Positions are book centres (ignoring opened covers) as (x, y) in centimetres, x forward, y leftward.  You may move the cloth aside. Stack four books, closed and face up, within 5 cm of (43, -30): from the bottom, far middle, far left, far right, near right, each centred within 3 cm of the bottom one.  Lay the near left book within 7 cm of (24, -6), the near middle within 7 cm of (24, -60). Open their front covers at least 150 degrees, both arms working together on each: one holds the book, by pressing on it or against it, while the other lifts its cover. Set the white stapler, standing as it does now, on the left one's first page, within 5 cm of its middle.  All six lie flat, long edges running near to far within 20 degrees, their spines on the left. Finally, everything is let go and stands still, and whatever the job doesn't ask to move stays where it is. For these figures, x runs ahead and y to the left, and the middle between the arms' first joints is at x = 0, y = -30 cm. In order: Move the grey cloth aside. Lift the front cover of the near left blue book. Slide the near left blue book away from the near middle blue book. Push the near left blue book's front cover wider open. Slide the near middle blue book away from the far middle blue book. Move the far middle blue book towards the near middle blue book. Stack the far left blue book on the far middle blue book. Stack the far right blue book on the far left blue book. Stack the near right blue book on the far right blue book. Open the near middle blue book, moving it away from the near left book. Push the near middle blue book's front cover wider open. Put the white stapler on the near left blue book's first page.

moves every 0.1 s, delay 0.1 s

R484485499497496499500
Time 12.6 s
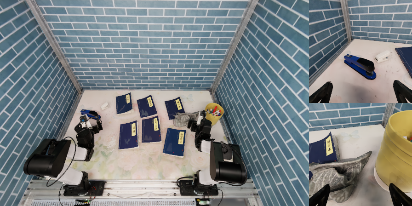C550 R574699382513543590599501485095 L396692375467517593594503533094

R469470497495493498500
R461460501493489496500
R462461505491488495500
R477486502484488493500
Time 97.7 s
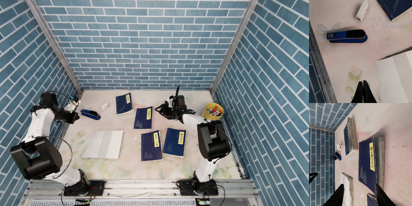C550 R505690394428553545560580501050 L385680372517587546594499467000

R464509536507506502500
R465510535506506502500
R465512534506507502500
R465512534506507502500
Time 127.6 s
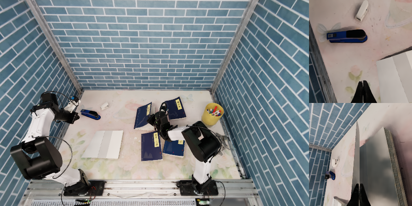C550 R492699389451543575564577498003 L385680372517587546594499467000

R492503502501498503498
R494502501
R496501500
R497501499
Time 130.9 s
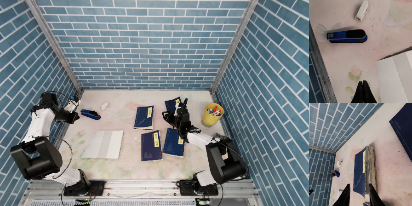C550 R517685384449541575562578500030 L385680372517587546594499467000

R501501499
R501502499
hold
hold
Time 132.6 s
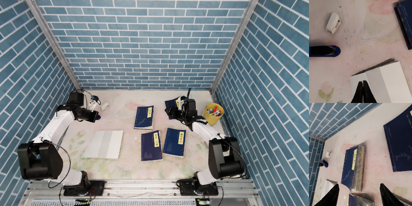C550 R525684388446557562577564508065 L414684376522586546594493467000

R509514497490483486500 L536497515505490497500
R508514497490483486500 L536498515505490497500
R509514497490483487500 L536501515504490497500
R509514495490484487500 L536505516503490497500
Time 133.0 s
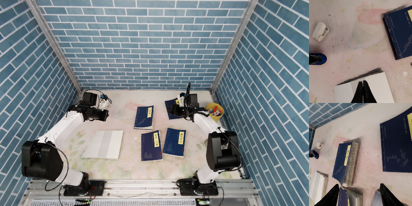C550 R529685390447567552583553516065 L429683379523584550595491470000

R510514494490484487500 L536507517503490498500
R510513494490484487500 L537505518504490498500
R511513495490484487500 L538500520505490497500
R512514495490485486500 L538496522506490497500
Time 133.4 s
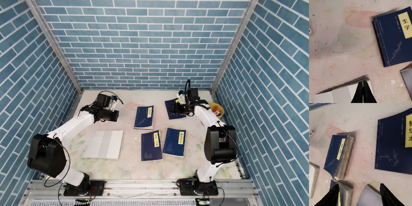C550 R532686391450576542586544525065 L443688380524584549596489473000

R513514495489485486500 L539493524507490496500
R514514494489486485500 L539494523507491496500
R515514494489486485500 L540496522506491496500
R515515492489486485500 L540497522506491496500
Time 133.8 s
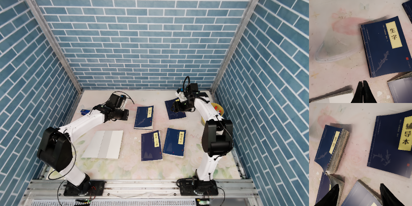C550 R536686393455583532588534534065 L457688384524582552596486477000

R516515493488486485500 L540497522506491496500
R516514493488486485500 L540497521506491496500
R516514493488486485500 L540497521506491497500
R517514491488486485500 L541497521506491497500
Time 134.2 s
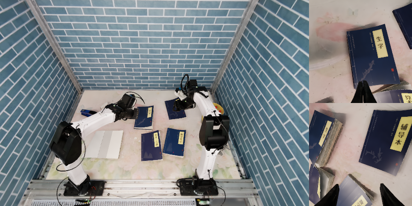C550 R540687395464590523587524544065 L472690387525580554597484480000

R517515491487486486500 L541498520506491497500
R516515491487486486500 L540499520505491496500
R516515490487486485500 L540500519505491496500
R516515489487486485500 L540500519505491497500
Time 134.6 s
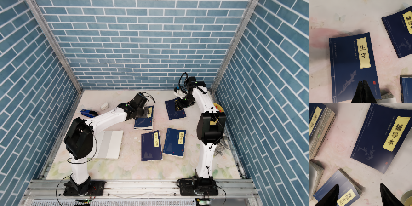C550 R544688397473595516583514554065 L487690391526578557597481483000

R515515488486486485500 L540501517505491497500
R514516489486486485500 L539503516504491498500
R514517488486486485500 L538505515503491498500
R513519487487486485500 L536509515503491499500
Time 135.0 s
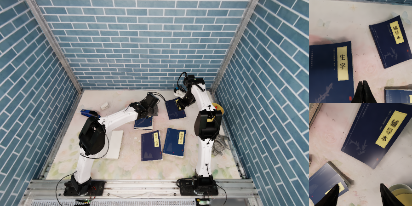C550 R549689399485599509578506562065 L502690395527575561596477486000

R512519488489485484500 L535513513502492499500
R511518489490486486500 L529516511502492500500
R513528493489488488500 L523525510502493500500
R516539495488490490500 L518532509502493501500
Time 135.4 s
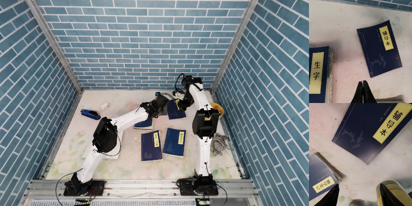C550 R553693398498600504571499571065 L516693398528572563596473489000

R518546496487492491500 L515535509502493501500
R514537495489494493500 L510524509503494500500
R511534494491495494500 L507519509503495499500
R510532494492496495500 L506514509504495499500
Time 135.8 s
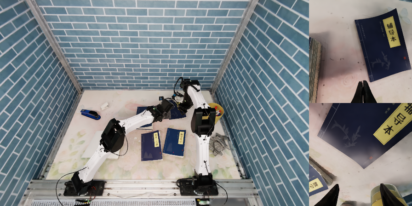C550 R556701399505600498565499576065 L520704398525574562596475492000

R508533494492496496500 L506515510505495498500
R507531495493497496500 L506519509504496499500
R507530493492497497500 L505518507504496500500
R506528492492498497500 L503517506503497500500
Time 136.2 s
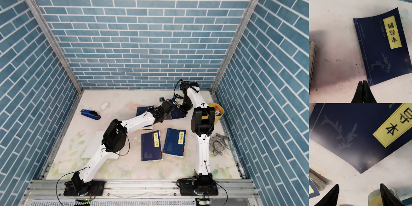C550 R557707400507600497563497577066 L522707400525573564596473493000

R506526492492498497500 L502515506503497500500
R505525491492498497500 L502515506503497500500
R505525491492498498500 L501516505503497501500
R505525490492498498500 L501520504502497502500
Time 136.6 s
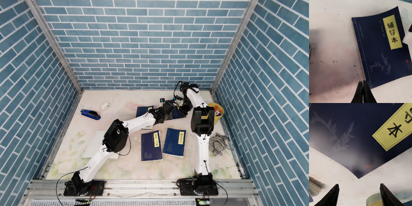C550 R558710401509600498562496578066 L523709400526572565596471493000

R504522490492499498500 L500518504502497502500
R504520489492499498500 L499515504502497502500
R503517489492499498500 L499509504502496501500
R502516489492499498500 L499506505503496501500
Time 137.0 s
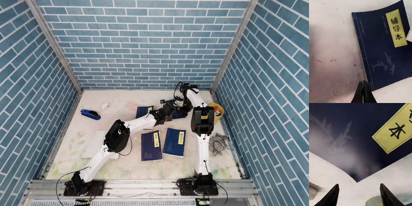C550 R559712401510600498562496579066 L524712400526572564596472493000

R502516488492499498500 L499506505503497501500
R502516488492499499500 L499505504502498501500
R502514489492499499500 L500502503
R501509490494500499500 L500498502
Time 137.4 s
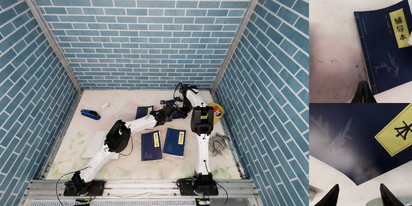C550 R559715400510599495561497579066 L523714401523572566596473495000

R501502493496500499500 L501497502
R500497496 L501497501
R500496498
R499496500
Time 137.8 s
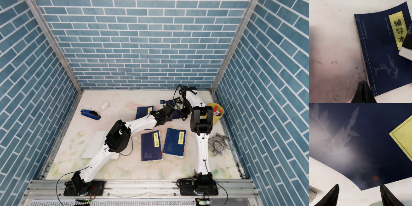C550 R560717398511599490561501579066 L523713401523571567596473495000

R499497502
R499497502
R500497503
R500497503
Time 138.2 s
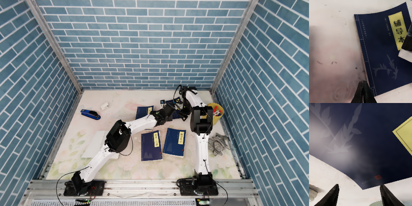C550 R560717398511599489561501579066 L523713401523571567596473495000

R500497503
R499498502
R500498501
R500499501
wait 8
R501505502 L503508499500499500500
R502511502501499500500 L506514499
R501515502 L508517500
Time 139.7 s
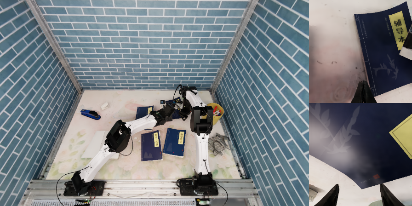C550 R560717398511599491561501579066 L524714401523571566596473495000

R500518500 L507518500
R499514499 L506511501
R498511499 L506504502
R495508497 L505502503
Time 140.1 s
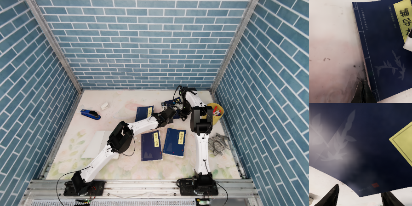C550 R560719399511599492561499579066 L525719401523572566596474495000

R494506496 L504501502
R494505495 L503502501
R492505495 L502501500
R489504495
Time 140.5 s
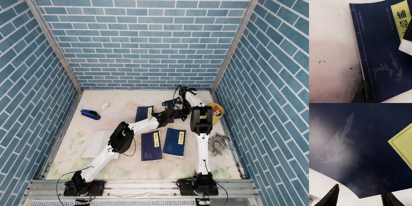C550 R559719399511599493561499579066 L527719402523571566596473495000

R488504494
R489503494 L500502500
R492503494
R495503494
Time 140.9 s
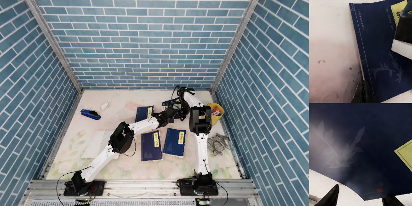C550 R557719399512599493561499580066 L527719402523571566596473496000

R495503494
R496503494497499501500
R496503494497499501500
R495504494497499501500
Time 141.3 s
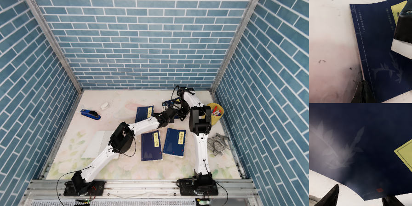C550 R557719399512599493561498579066 L527719402522571567596473496000

R496503494
R496503494
R496503494
R496503495
R496503495
R496503495
R497503497
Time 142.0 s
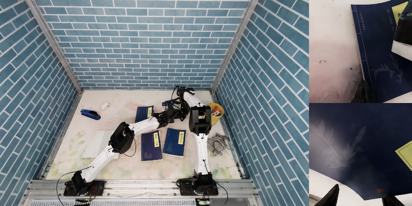C550 R557719399512599492561499579066 L527719402522571567596474496000

R497503497
R497503497
R497503497
R497503498
R497503498
R497503498
R497503498
R497503498
R497503498
R498503498
R498502498
R498502498
R498502498
R498502498
R497497498
R497492498
R496486498
R494479498
R491472501502501502500 L501501499499498498500
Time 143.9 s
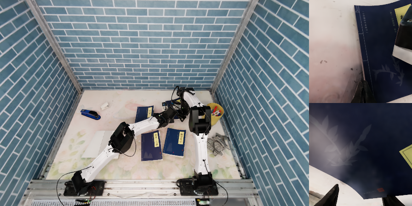C550 R557719397513599489561501579066 L526719402521571568596474497000

R488467506505503503500 L502501499498496495500
R486466509507507507500 L503500498498495494500
R484467509508510510500 L503501498497495493500
R482468510509512513500 L503501498497495494500
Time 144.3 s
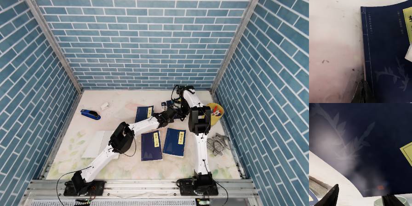C550 R556714396512598486564503577066 L526719402521570568596471500000

R481467510511514515500 L503500498497495494500
R478463511512515518500 L504500498497495493500
R477459512513516519500 L505501497498496493500
R476458514514516520500 L506500496498496493500
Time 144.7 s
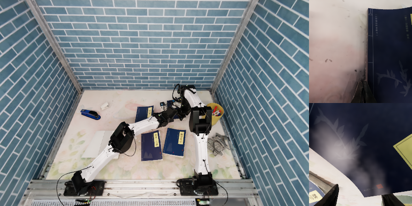C550 R554712395505599486572506569066 L525719403520570568594467507000

R475459515514516520500 L506501496498496493500
R474462515514516520500 L506501496498497494500
R474464516515516520500 L507501495498499495500
R473465517515516520500 L507500495498500495500
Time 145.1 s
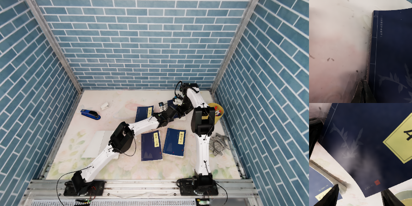C550 R552707395494599491581510558066 L525719403519570569593464511000

R472465519516516521500 L508501494498500496500
R474468523516516521500 L508501494498501496500
R476471526516516522500 L509500493499502497500
R478473528516516522500 L509501493499502498500
